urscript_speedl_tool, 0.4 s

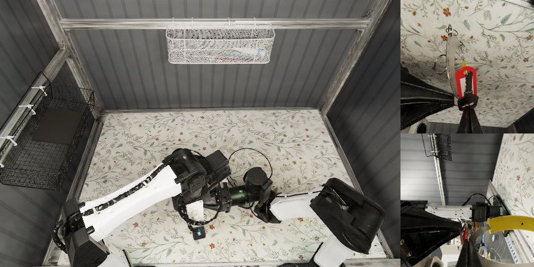R -6 702 296, -98 2 -19, 1 100 5, 2. L -38 680 293, -6 99 16, -97 -2 -23, 2. Camera 884, -1 77 63, 100 1 0

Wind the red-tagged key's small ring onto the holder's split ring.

speedl(in_tool([0.000, 0.000, -0.001, 0.00, 0.00, -0.01]), a=5) # right
rq_move(255) # right
speedl(in_tool([0.001, 0.002, 0.000, 0.02, 0.01, 0.00]), a=5) # left
rq_move(255) # left
